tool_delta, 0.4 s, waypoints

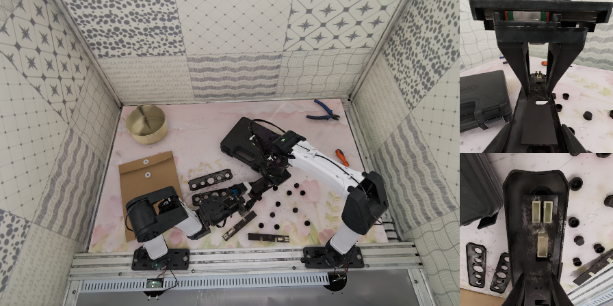R 124 839 381, -8 100 1, 58 6 -82, 24. L 67 852 346, 82 8 57, 56 4 -82, 49. Camera 977, -2 86 51, 100 2 0

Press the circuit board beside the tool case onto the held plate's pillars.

R498505514498492499484 L531499500500513499476
